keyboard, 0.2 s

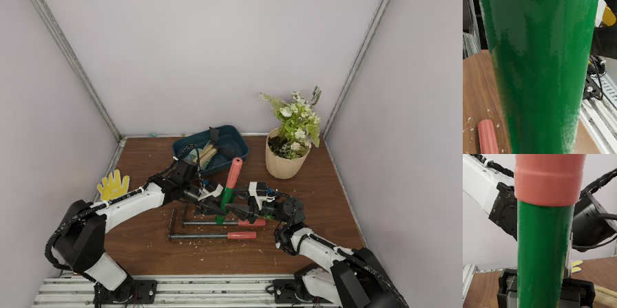R -13 612 337, -96 -19 20, 19 3 98, 50. L -33 687 334, 89 28 -35, -33 -11 -94, 22. Camera 883, -1 76 65, 100 1 0

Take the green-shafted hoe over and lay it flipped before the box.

R> d26 f8 s2 k1 e2 l2 L> a3 f5 w4 i2 q1 j4 x22
